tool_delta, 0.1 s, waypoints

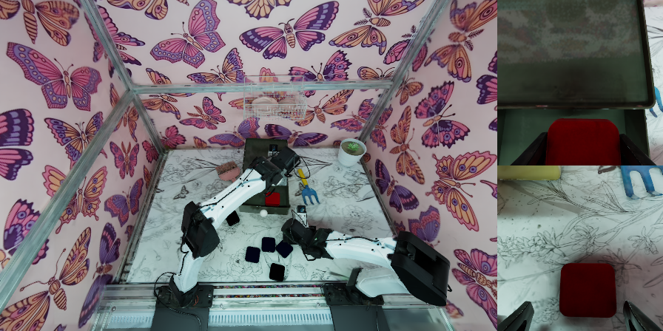R 186 852 337, -2 79 61, 100 4 -1, 83. L 82 669 489, 6 79 60, 100 -2 -9, 60. Camera 898, -1 78 63, 100 2 0

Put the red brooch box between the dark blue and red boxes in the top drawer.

R502502532500500500501 L492500518500500499458
